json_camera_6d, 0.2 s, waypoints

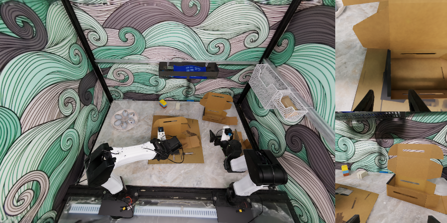R 327 126 889, -13 -67 73, 99 -10 8, 93. L -35 199 845, -8 -3 100, 99 -10 8, 47. Camera 882, -1 -65 -76
{"right": {"position": [0.327, 0.126, 0.889], "rotation": [-0.023, -0.731, -0.682, 0.991, -0.105, 0.079], "gripper": 0.093}, "left": {"position": [-0.035, 0.199, 0.845], "rotation": [-0.098, -0.995, -0.038, 0.992, -0.100, 0.079], "gripper": 0.047}}

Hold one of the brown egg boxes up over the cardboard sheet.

{"right": {"position": [0.327, 0.126, 0.889], "rotation": [-0.023, -0.731, -0.682, 0.991, -0.105, 0.079], "gripper": 0.093}, "left": {"position": [-0.040, 0.204, 0.880], "rotation": [-0.098, -0.995, -0.025, 0.991, -0.100, 0.086], "gripper": 0.045}}
